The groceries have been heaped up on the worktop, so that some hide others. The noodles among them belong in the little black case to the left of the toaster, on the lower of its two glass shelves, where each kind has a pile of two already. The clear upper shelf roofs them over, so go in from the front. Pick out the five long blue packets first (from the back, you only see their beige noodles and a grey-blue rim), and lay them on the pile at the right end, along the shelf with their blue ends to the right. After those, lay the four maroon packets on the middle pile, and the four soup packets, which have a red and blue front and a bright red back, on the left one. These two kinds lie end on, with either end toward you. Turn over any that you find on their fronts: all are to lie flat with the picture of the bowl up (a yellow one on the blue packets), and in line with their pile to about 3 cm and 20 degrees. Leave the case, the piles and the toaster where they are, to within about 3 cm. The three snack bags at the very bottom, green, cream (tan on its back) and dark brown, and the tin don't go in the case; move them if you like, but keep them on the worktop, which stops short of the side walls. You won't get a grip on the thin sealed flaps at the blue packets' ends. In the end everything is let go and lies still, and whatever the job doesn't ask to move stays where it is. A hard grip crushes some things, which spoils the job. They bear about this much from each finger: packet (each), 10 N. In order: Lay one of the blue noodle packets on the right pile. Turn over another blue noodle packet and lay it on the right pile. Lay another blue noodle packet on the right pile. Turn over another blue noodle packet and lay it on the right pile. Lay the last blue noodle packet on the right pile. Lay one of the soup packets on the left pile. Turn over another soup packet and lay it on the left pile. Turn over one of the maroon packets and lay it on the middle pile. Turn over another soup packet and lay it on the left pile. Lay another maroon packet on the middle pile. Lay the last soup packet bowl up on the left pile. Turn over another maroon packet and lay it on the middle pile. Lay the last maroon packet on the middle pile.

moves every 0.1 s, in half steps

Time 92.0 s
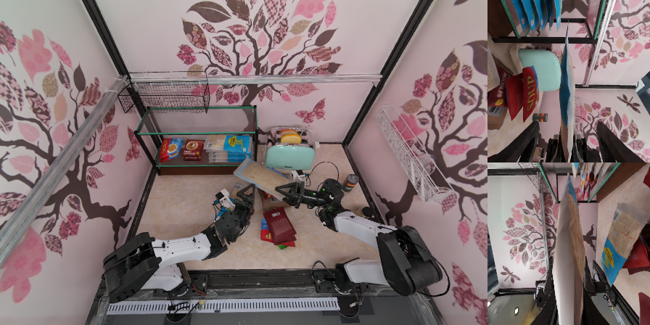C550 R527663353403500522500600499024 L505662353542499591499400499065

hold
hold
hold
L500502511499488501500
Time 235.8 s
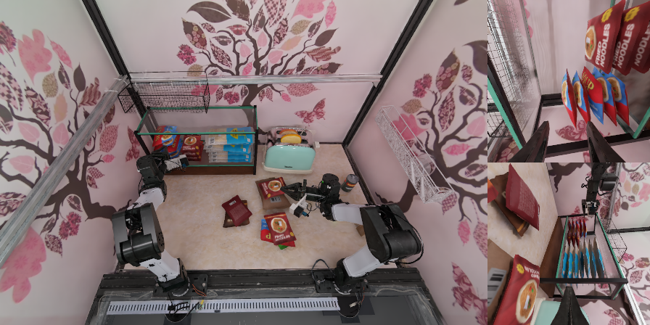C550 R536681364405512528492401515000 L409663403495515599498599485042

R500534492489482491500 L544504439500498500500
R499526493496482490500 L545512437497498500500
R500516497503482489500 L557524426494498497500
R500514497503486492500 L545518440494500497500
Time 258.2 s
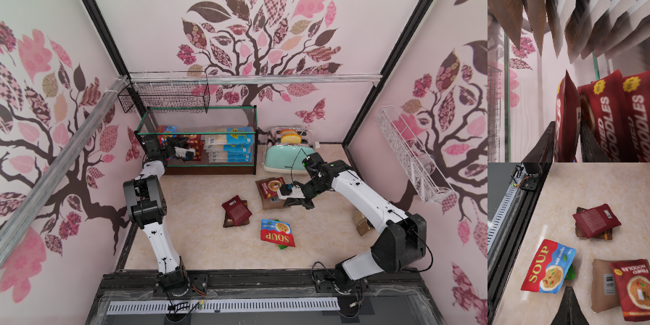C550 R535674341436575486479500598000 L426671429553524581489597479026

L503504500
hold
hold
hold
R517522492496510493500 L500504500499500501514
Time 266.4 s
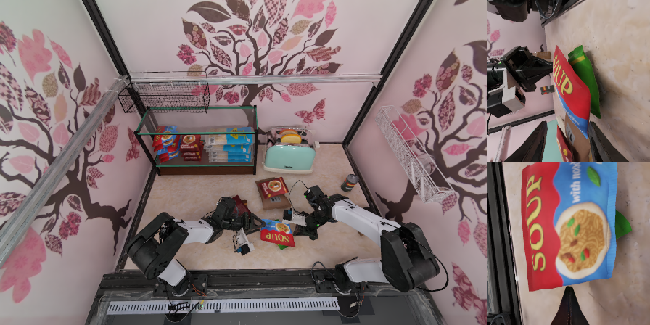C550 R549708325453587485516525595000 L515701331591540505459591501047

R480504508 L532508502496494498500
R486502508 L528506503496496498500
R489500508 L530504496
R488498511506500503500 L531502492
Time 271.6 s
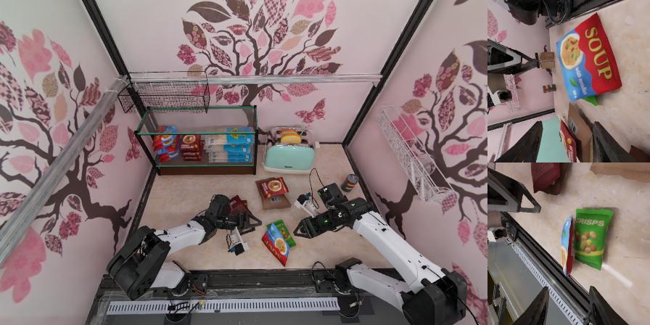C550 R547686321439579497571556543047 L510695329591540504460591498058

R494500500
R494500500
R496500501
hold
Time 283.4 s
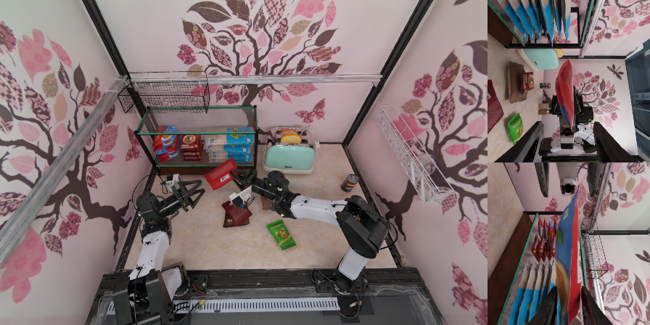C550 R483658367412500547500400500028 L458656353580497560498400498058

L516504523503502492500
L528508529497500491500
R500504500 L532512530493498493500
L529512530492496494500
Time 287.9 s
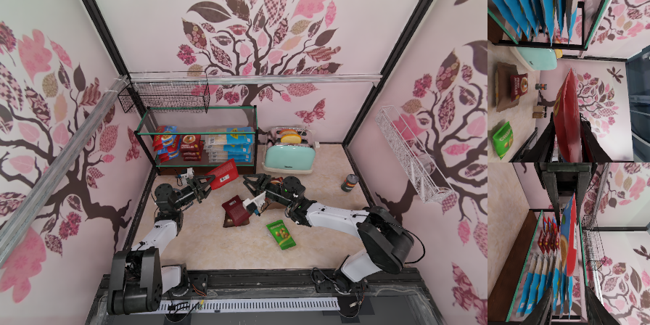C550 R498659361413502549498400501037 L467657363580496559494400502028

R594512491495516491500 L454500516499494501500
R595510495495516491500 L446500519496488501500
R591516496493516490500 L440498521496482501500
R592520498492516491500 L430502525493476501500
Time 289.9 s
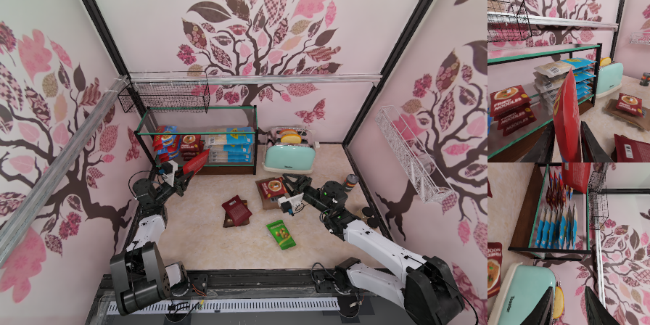C550 R535658362429509570493400506037 L443657372560502580579515440028

L494498500599500635500
L494498500597500634500
L493498498597500634500
L494498500597500634500
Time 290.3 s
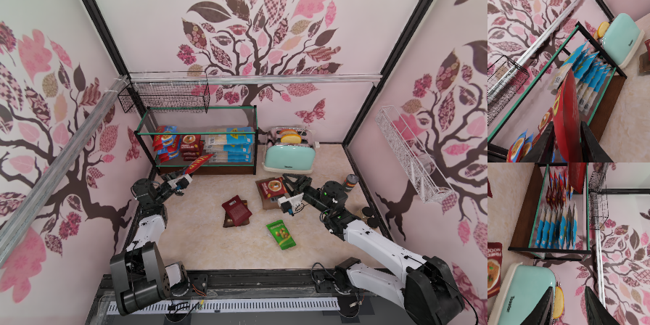C550 R535658362429509570493400506037 L442658372560503580545581463028

L494498500597500634500
L464500509564488599500
L436504520533474563500
L430504523511470531500
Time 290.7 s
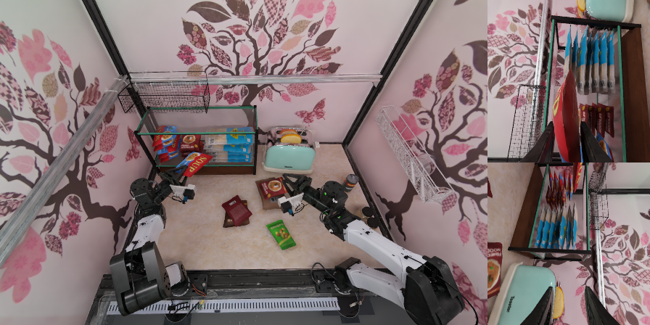C550 R535658362429509570493400506037 L437657374554504584502600495028

L422506528498464516500
L417512529490462507500
L419514528487462501500
L410516531486460500500
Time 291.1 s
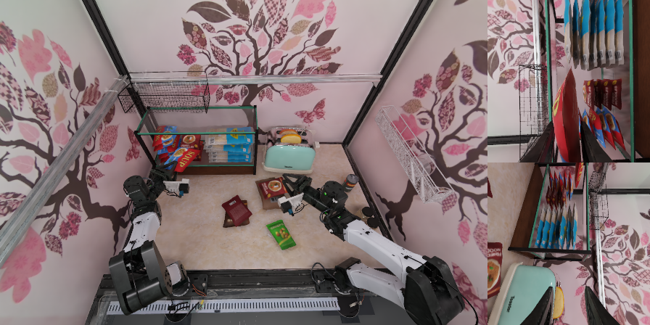C550 R535658362429509570493400506037 L427655378538506592496600496028

L407516533484458498500
L417516529486464497500
L417514526486464497500
L423514524487466495500
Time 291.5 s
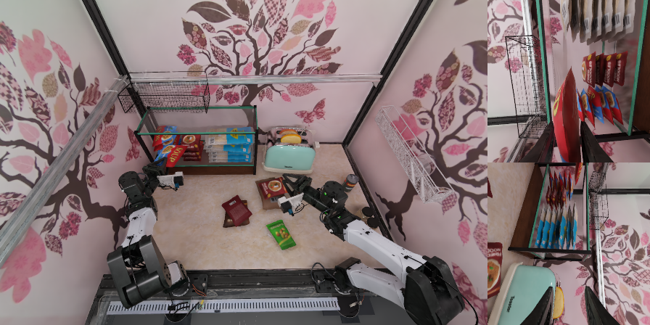C550 R535658362429509570493400506037 L415655382521509597496600491028

L427514522487468495500
L442514517490474496500
L449514513490478496500
L453514512490480496500
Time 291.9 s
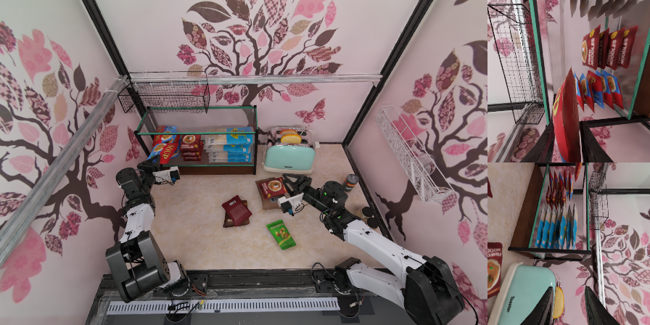C550 R535658362429509570493400506037 L408655385509512599497599488028

L457510510493482496500
L462510509493484496500
L466512508493486496500
L469512508494488494500
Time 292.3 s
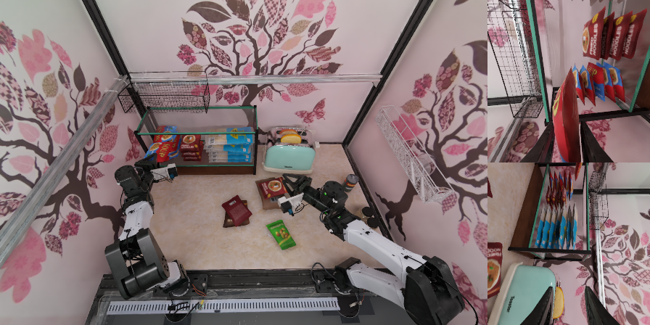C550 R535658362429509570493400506037 L404654387502513599497599487028

L469510508494488494500
L469510508494488494500
L474508505494490494500
L480510502494494494500
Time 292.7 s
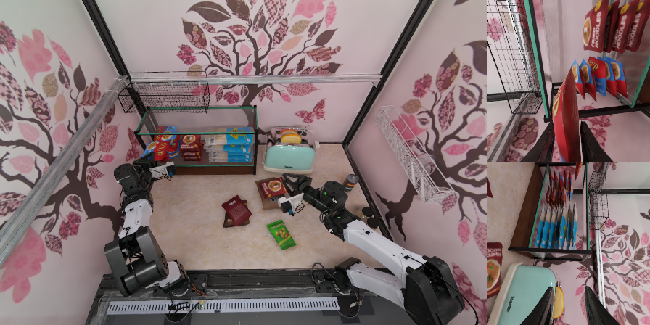C550 R535658362429509570493400506037 L401654388498514599497599486028

L484512501494496494500
L487512501496496493500
L487512501497498494500
L489512500497498494500
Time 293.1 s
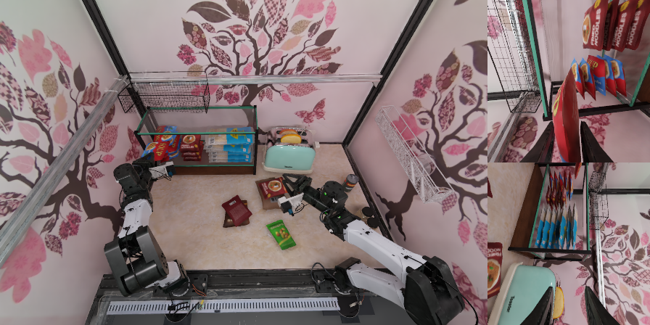C550 R535658362429509570493400506037 L400655388497515599498599485028

L492510500497498494500
L496504501
hold
hold
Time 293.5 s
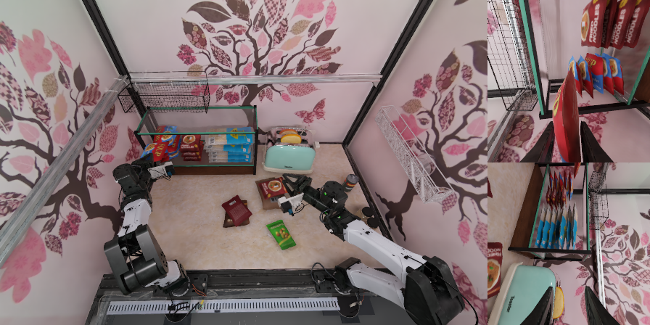C550 R535658362429509570493400506037 L399656388497516599500599484028

hold
hold
L502496528503500503500
L504490560506500503500
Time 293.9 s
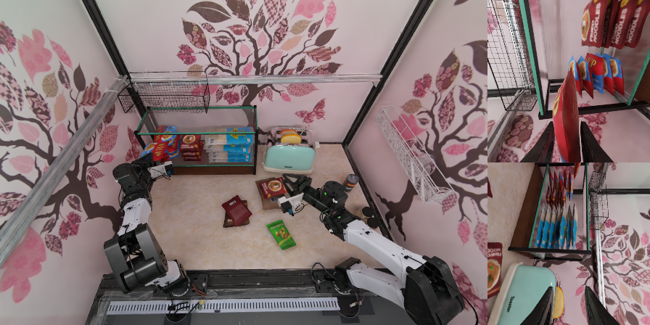C550 R535658362429509570493400506037 L398656390496516599501599484028

L507486582508500506500
L513482565508502506500
L514480564510502504500
L511478570510502504500
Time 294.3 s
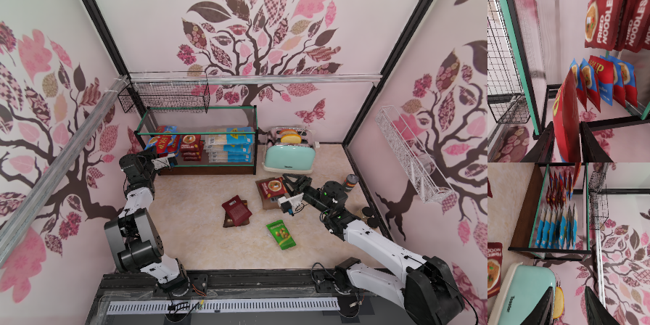C550 R535658362429509570493400506037 L399656400497516599500599484028

L512482582510504504500
L513490557508504503500
L512496547506502503500
L509496541506502503500
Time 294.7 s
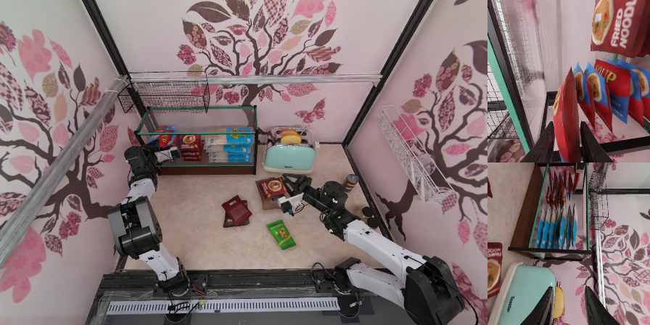C550 R535658362429509570493400506037 L399656411498514599499599486028

L509492550506502503500
L510500543
L511500534
L509500527
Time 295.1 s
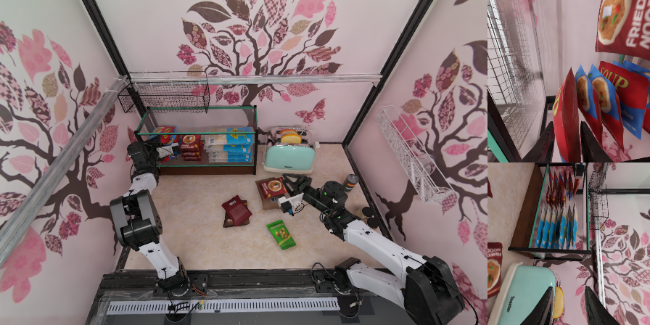C550 R535658362429509570493400506037 L399657417498514599499599486028

L508500523
L507502521
L507502521
L508504523500502503500
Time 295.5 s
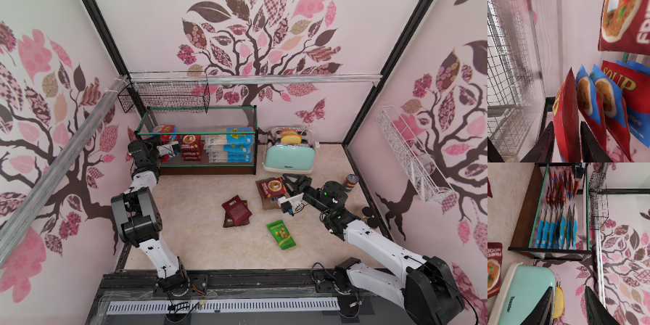C550 R535658362429509570493400506037 L398657420498513599499599487028

L509504521
L511504514
L513506507
L514506506
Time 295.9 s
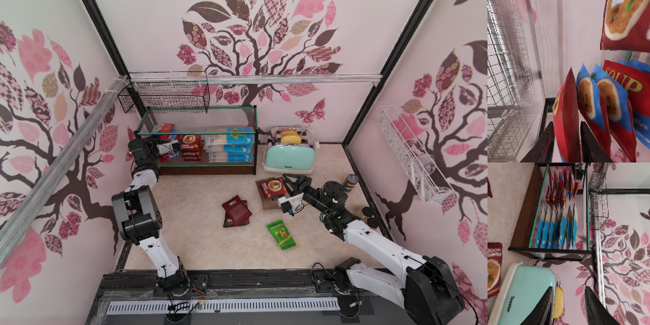C550 R535658362429509570493400506037 L397657422498513599499599487028

L514506506
L513506505
L513506505
L507504504
L504504502
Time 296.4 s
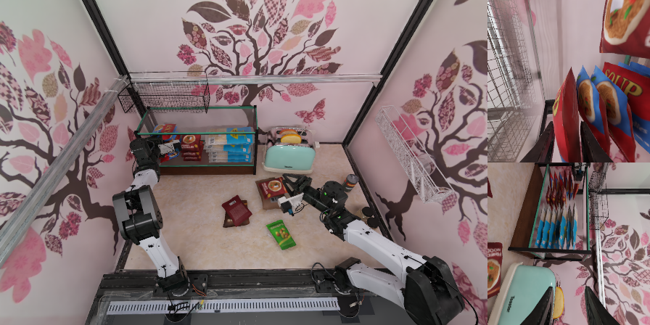C550 R535658362429509570493400506037 L399657422498513599498599487028

L501504501
hold
hold
R477520505487494495464 L500508500500500500511
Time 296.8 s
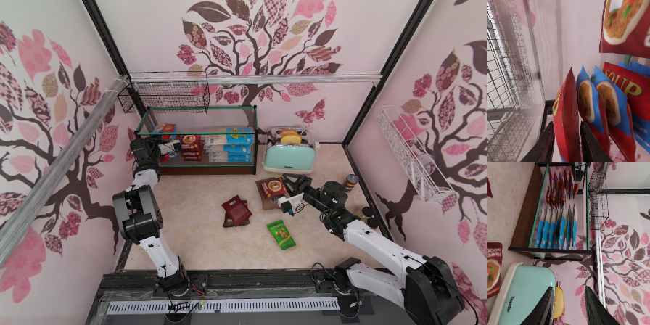C550 R535658363429509570493400506026 L399657422498513599497599487030

R453540509475488491464 L500510500500500500511
R449542510473486490486 L500512500500500500507
R445534506473484490500 L505502470503502500500
R448530500475484491500 L508494439
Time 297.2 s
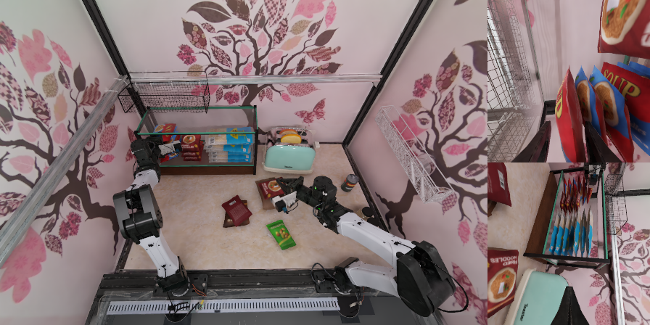C550 R529666365427522565487402518000 L399660422498513599497599487038

R439532500472482491500 L513488413504502502500
R452528496476486492500 L512466422507502502500
R451530495476486492500 L513466421506496500500
R449530496475486491500 L516486418500490497500
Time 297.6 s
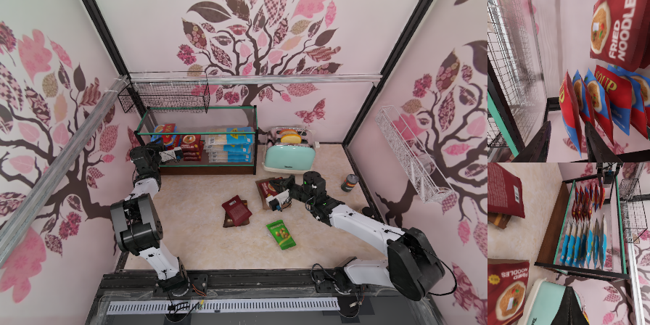C550 R522671366425532558481406528000 L403658411499513599497599487038

R438534499472484488500 L523514406490486493500
R452526496478486491500 L516508430492486494500
R453530492476488490500 L523510434492486491500
R451536492473486487500 L531520431489484488500
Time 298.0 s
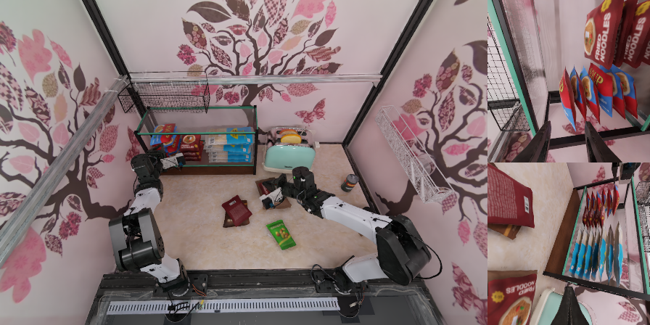C550 R515676368424542550474410536000 L407658401494515599498599485038

R438540496469486485500 L541534416485480487500
R453532495475488488500 L527524436489482488500
R458536491475490485500 L524520435489482488500
R455538491473488484500 L524528430486480488500
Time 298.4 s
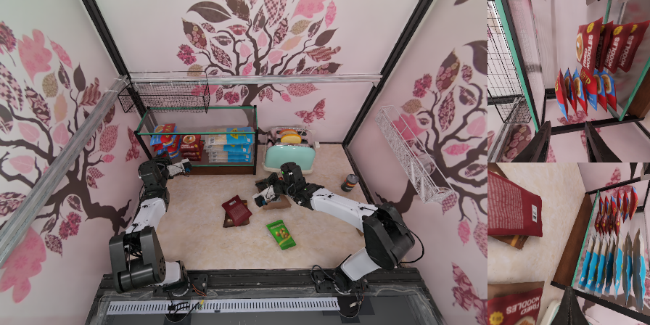C550 R509681369426552542467417544000 L414660392489518598502598482038

R442544494472488480500 L539538416483480485500
R456538489476490484500 L527528433486482488500
R459542486476490481500 L521528433487480490500
R458544488474490478500 L521538427485478490500
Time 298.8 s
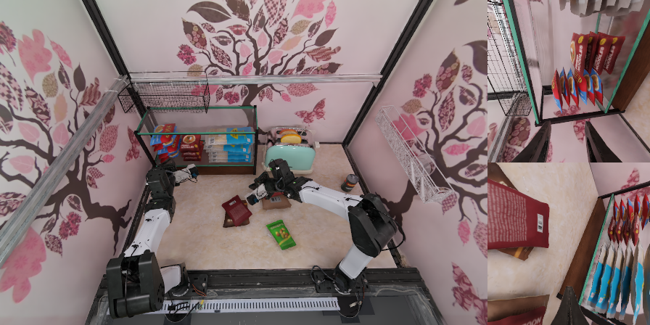C550 R501686370428561533459424551000 L421660383485522596505598479038

R445548495474490475500 L533546413482478490500
R462542489478492480500 L520536431486482491500
R465544486478492477500 L513534430487478493500
R461544488479490475500 L514540425485476493500
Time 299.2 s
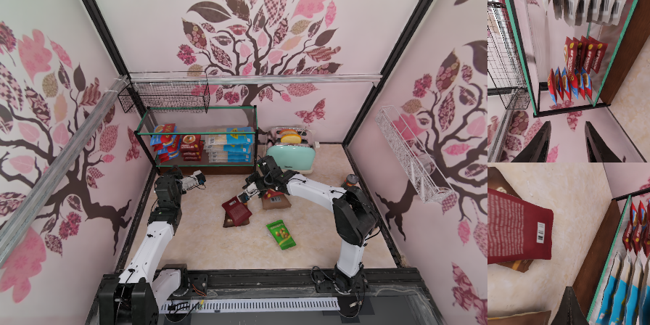C550 R494690372433570525451433556000 L428662373480525595508597476038

R445542495478488474500 L526544411483476494500
R441552490478488471500 L528536407487474495500
R444556487477488467500 L520538406489468497500
R449558485477488467500 L515544411487468498500
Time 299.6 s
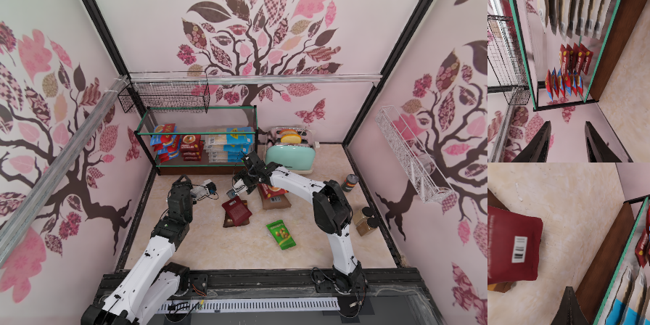C550 R482695376439577518443442558000 L440662362478527594511596474038

R452550485478488468500 L513546415490466501500
R455544485482488470500 L512546420493466504500
R461540485484490471500 L513544424496468507500
R482534476485492476500 L510548429496470510500
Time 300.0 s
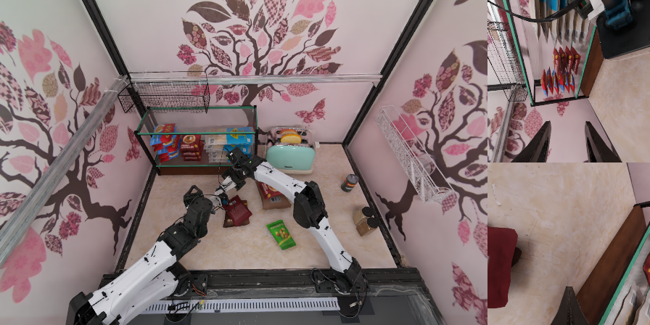C550 R472697379444582513437448558000 L450666351474530592511596472038

R505534468486494480500 L511550437497474511500
R519532462486494483500 L517546440501478513500
R513524471490494487500 L501526455504480507500
R509520475490494490500 L505520462507482504500
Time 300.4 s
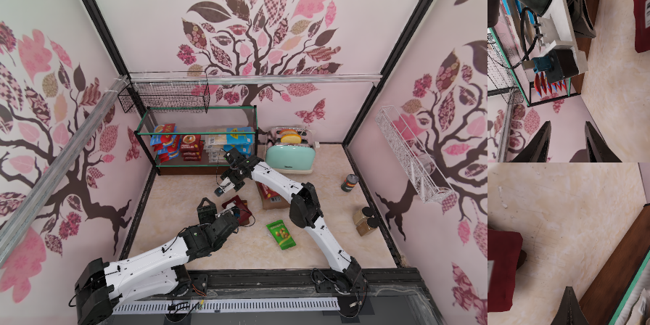C550 R472699378448585510435453559000 L459675344471532590504595468038

R508518476492494491500 L511520465507484502500
R503514480494494494500 L530530465504490504500
R497512486497496497500 L516524471503490503500
R496508490 L513522473504488499500
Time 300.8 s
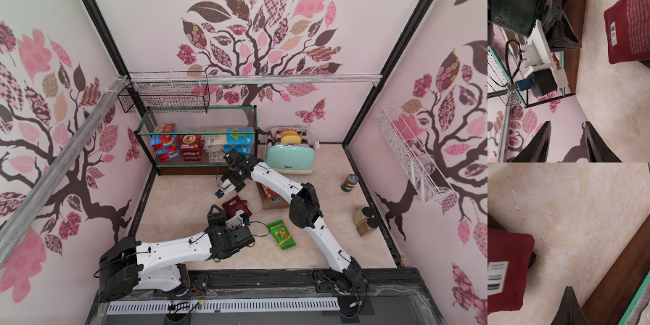C550 R473700375451587507432456559000 L467681340468534589503594466038

R497508494 L523516478509488495500
R501508499 L542526477507490496500
R501508501 L522518482506490497500
R501506501 L520516483507490496500
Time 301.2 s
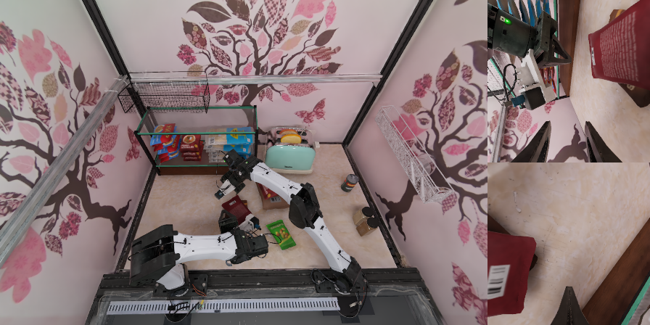C550 R473701375451587507431457559000 L477687337467534588506594466038

L527516485506490494500
L546528484504492496500
L529522486503492500500
L526520486503492503500
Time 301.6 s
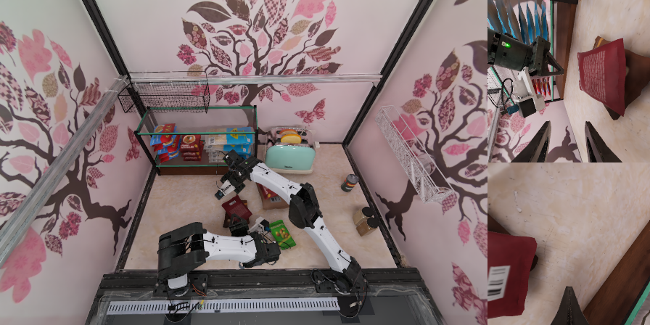C550 R473702375451587506431457559000 L487692336467534588513594469038

L529518486501492504500
L537522487501494507500
L526520489501494510500
L513514490501494510500
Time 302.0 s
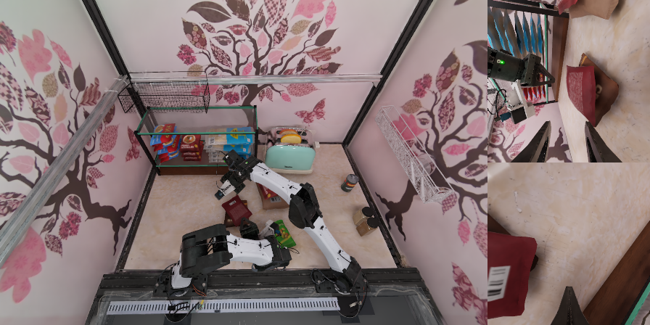C550 R473702375451587506431457559000 L497698334467534588517594470038

L504506493503494511500
L502502493501496513500
L497500494500496514500
L492496497501496516500
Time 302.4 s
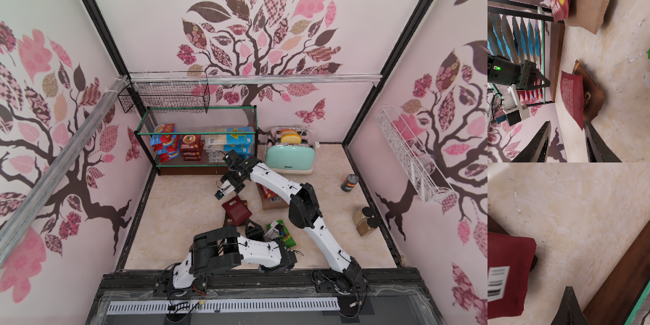C550 R473702375451587506431457559000 L502700334467535588519594470038

L489496497501498516500
L489496497500498517500
L490496496500498517500
L492496497501498516500
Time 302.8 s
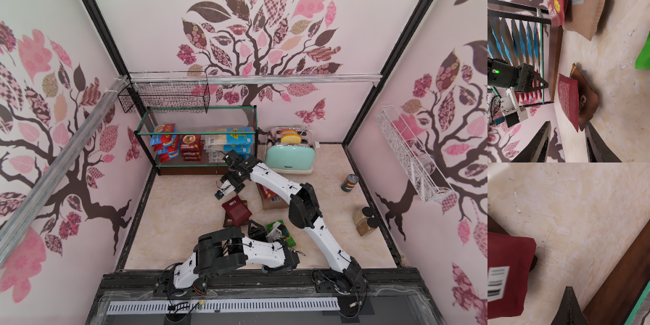C550 R473702375451587506431457559000 L505702334466535588520594470038

L486494497500498517500
L477490497500498517500
L475488497500498517500
L476488498500498517500
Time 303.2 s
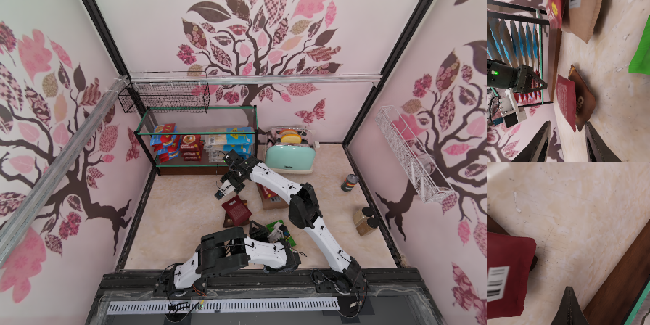C550 R473702375451587506431457559000 L506702333466535587520593470038

L476488498500498517500
L476488498500500517500
L477488500501500516500
L480490500500500514500
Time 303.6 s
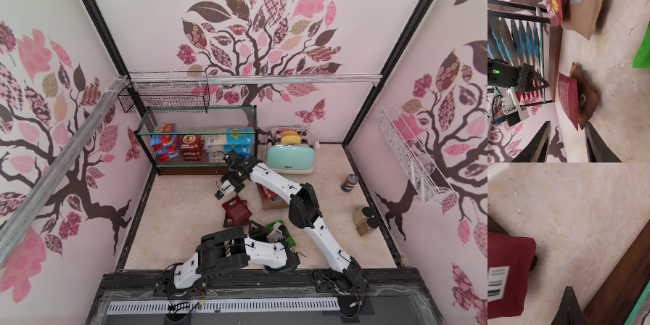C550 R473702375451587506431457559000 L504701333465534587517594470038

L483492500501500513500
L487494501501500510500
L492498500
L496500501
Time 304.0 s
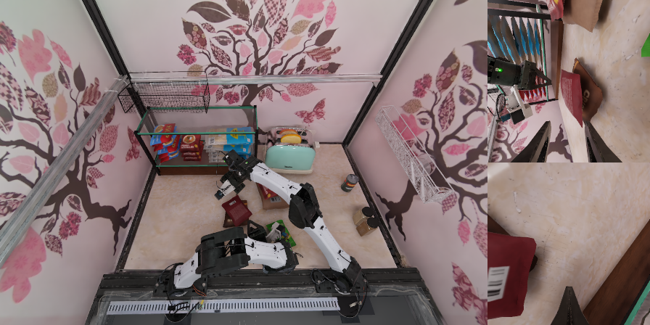C550 R473702375451587506431457559000 L503701333463533587513594470038

hold
hold
hold
hold
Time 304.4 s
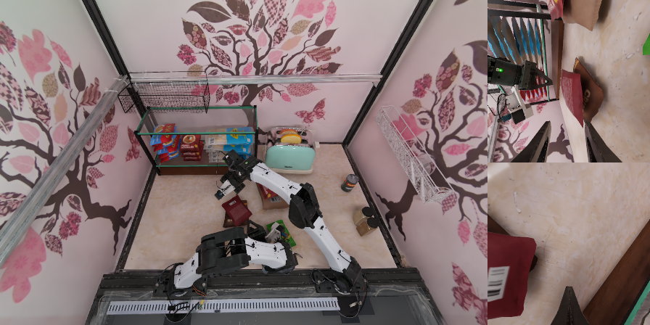C550 R473702375451587506431457559000 L502701333463532587512595470038

hold
hold
L503518509504502493509
L504534518507502487509
L502536526507502487505
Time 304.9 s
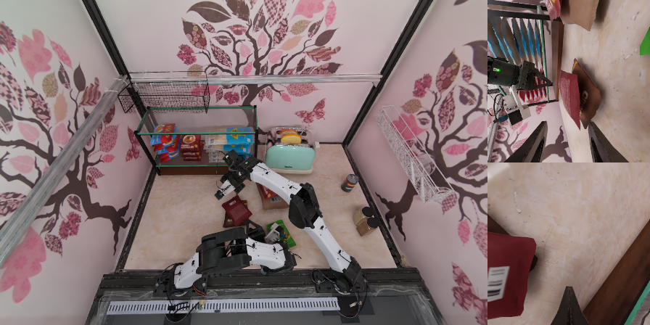C550 R473702375451587506431457559000 L502703334464531588513595472046

L504528527506502486500
L499512534505500487500
L495502535504500490500
L494492537503500492500
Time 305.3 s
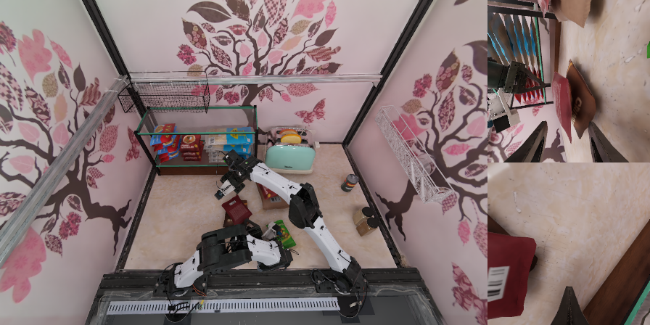C550 R473702375451587506431457559000 L499708338464530589513596474046

L495484535502500490500
R497514503503500503500 L496478534503502489500
R493528504505500509500 L498476532505502487500
R499544496503500506500 L499478531503502489500
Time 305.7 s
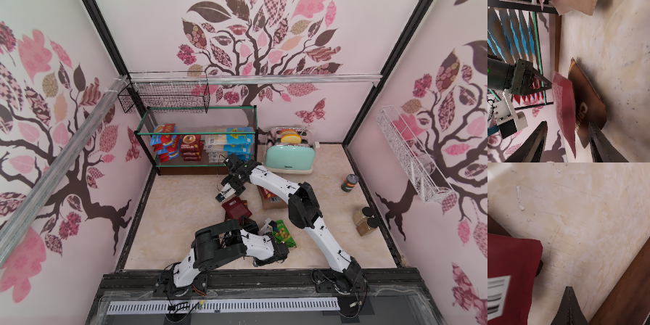C550 R474710373453588504430460560000 L496708342464530588513595473047

R499528496506500506500 L504480527503502489500
R494502500507500507500 L507480524503502489500
R490476507508500509500 L509480519503502489500
R491468505507500507500 L505480520503500489500
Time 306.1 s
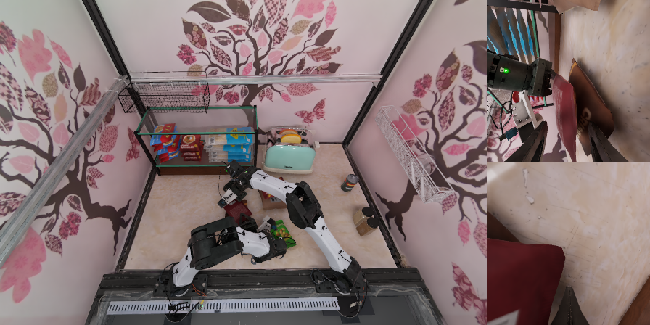C550 R475717372453588504430461560000 L495708344464530588513595473047

R493468504506500506500 L502480523502500490500
R500470494506500506500 L498480527502500490500
R505470487506500506500 L498480527502500490500
R507470485504500504500 L501480524503500489500
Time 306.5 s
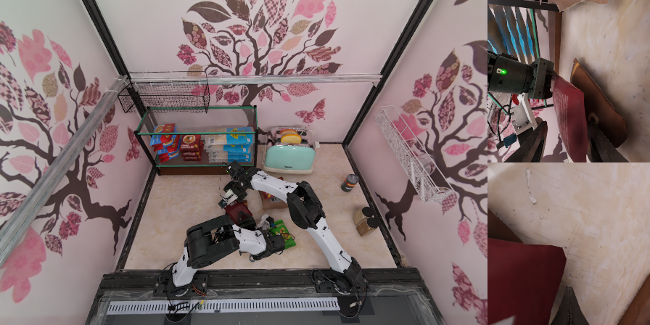C550 R476717372452588505431459559000 L494708346464530588513595472047

R505468485 L500484523503500492500
R505472485 L497484523502500493500
R505476482 L494484522500500494500
R503476486 L492484524
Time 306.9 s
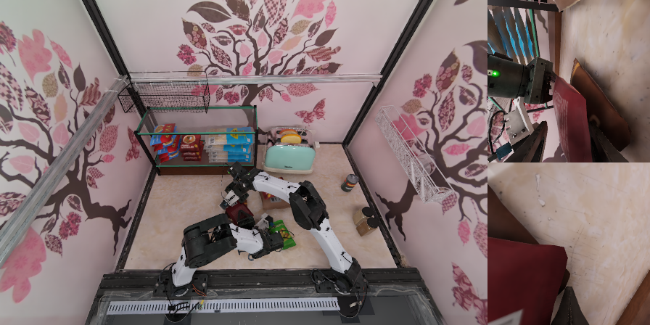C550 R477716370452587505431458559000 L493708348465530589511595472047

R499476490 L492486521499498496500
R496476490 L495486518
R497476489 L500486514500498494500
R499476490 L500486511500498492500
